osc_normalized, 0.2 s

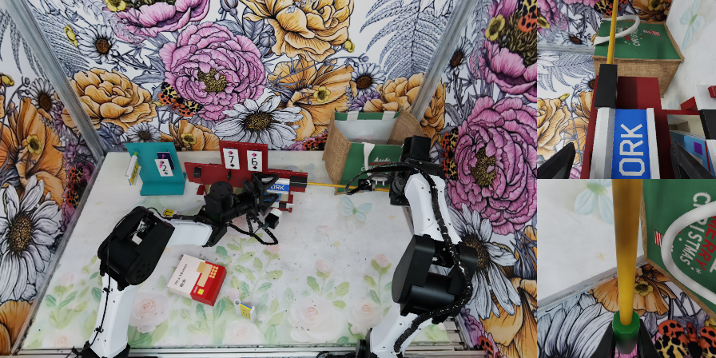R 417 -445 180, 46 -27 -84, 86 -11 51, 17. L 451 -85 157, 54 -84 -3, -5 0 -100, 85. Camera -135 -58 885, 65 -1 -76, -1 -100 1

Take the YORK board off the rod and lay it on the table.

[0.000, 0.000, 0.000, 0.000, 0.000, 0.000, 0.92, -0.004, 0.003, -0.008, 0.003, 0.013, 0.002, 0.04]
